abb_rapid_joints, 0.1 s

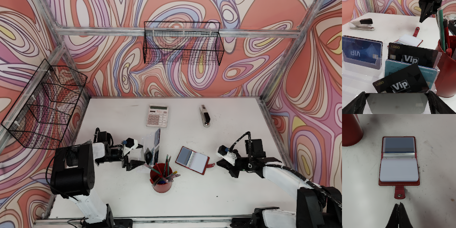R joints 4 74 29 -18 -40 -51, 250 -180 76, 32 66 -68, 90 -43 0, 0. L joints 8 100 44 -24 70 79, 294 184 88, 19 -92 -33, -98 -21 2, 85. Camera -115 59 891, 63 -2 -77, -1 -100 1
T_ROB_R: MoveAbsJ [3.9,73.7,29.5,-18.1,-39.7,-50.7], vmax, fine, tool0;
T_ROB_R: g_MoveTo 0.0;
T_ROB_L: MoveAbsJ [7.9,100.4,43.7,-24.4,70.0,79.0], vmax, fine, tool0;
T_ROB_L: g_MoveTo 84.7;

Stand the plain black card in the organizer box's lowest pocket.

T_ROB_L: MoveAbsJ [6.6,98.1,44.6,-24.7,71.0,75.2], vmax, fine, tool0;
T_ROB_L: g_MoveTo 80.8;
